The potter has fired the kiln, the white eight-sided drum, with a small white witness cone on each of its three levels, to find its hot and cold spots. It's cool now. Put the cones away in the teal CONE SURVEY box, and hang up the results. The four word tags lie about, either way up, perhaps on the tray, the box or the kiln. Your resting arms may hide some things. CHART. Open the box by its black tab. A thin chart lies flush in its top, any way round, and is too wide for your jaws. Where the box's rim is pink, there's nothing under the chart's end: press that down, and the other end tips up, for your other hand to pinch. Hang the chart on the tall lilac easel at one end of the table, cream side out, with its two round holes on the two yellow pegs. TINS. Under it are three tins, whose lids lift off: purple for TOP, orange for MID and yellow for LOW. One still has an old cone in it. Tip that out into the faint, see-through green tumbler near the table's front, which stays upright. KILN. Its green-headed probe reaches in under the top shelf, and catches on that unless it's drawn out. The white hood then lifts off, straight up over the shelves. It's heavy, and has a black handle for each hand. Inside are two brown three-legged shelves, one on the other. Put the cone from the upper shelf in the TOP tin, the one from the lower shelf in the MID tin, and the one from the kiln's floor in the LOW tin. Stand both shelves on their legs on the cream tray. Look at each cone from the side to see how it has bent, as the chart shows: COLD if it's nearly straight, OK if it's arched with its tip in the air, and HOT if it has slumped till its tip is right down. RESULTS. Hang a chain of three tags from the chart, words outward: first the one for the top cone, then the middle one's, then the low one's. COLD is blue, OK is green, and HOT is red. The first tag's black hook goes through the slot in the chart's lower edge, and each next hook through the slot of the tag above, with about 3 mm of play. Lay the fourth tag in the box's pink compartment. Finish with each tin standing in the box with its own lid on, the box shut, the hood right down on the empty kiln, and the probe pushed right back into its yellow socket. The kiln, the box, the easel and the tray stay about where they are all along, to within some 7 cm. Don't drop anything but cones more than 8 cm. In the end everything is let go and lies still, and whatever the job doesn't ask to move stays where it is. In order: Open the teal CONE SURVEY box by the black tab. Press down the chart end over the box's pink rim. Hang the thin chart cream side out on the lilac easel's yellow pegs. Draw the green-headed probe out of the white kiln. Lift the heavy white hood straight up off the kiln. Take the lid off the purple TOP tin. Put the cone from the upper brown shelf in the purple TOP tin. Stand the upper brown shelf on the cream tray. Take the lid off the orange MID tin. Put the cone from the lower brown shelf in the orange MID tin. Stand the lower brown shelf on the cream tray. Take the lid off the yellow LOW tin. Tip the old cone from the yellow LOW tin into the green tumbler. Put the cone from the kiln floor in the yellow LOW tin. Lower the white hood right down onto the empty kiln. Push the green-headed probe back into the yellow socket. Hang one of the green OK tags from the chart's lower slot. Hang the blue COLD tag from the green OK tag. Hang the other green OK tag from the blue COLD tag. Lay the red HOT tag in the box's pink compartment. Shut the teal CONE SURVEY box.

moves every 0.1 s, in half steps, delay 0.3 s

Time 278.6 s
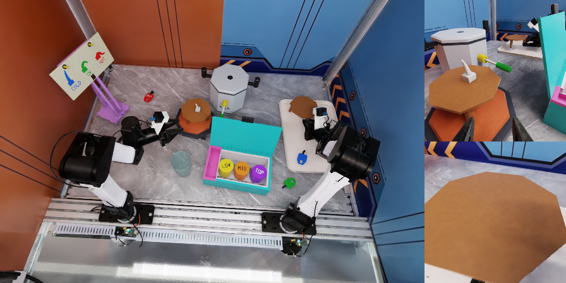C562 R611718395477539589597499525014 L472694372588511546546501411039

R502526500498498502490 L492510500
R502528500 L492512500498498498500
R502522500 L492510500
R502516500 L496506500
R504510502 L496502502
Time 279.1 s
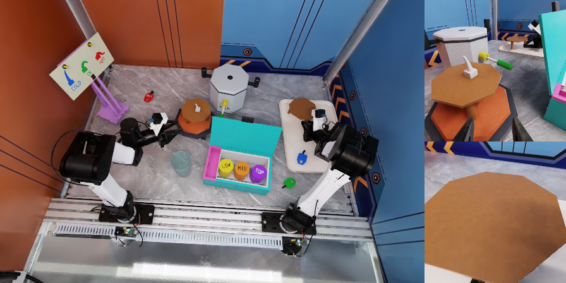C562 R611721395477540589597500525014 L471695371588511547547501412039

R504508502 L496502502
R504508502 L496504502
R504508502 L496504502
R502508502500498500521
R500504502500500500521
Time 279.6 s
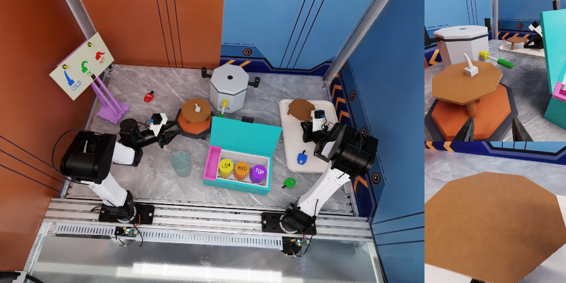C562 R611722394476540588597501526014 L470695372587511547547501412039

R500500500500500500518
R500506496
R498510496
R498510496
R498510496
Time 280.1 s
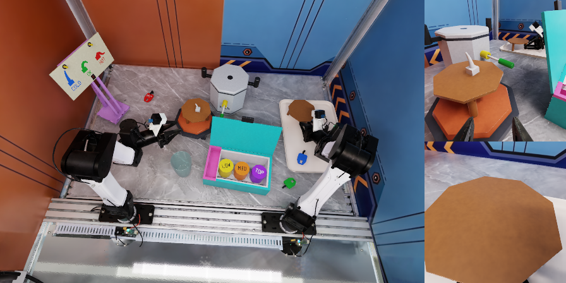C562 R612722395476539589596500526033 L470696372587510547548501412039

R498510496
R498508496
R500508496
R500508496
R500506496
R500506496
R500504498
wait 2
R502494472498498500500
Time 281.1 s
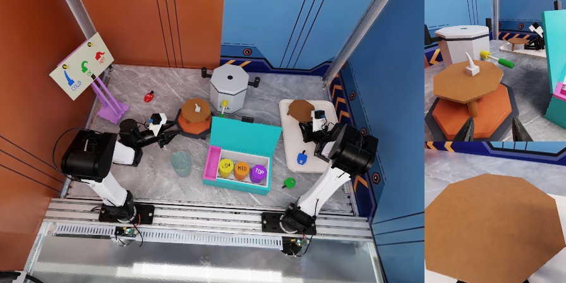C562 R611723395476540588596501526033 L470696372587510547548501412039

R505488444498496500500
R508468427494498502500
R508446429494498502500
R483420443490494501500
R459410448486492499500
R431404448480490495500
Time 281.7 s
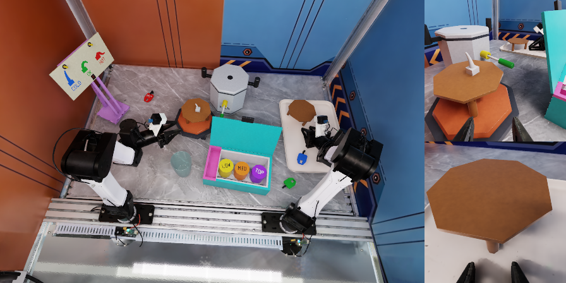C562 R614722385478544587597503523033 L470696372587510547548501412039

R417408447474490494500
R405414450467488490540
R407416449465488488540
R415406451467490484526
R421400447467490482507
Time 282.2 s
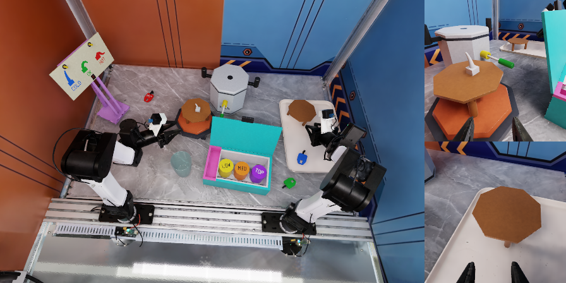C562 R602698377476553581596499529062 L470696372587510547548501412039

R422404439465490480500
R424406432465490480500
R419420419463488478500
R416432409463488476500
R420456407463486478500
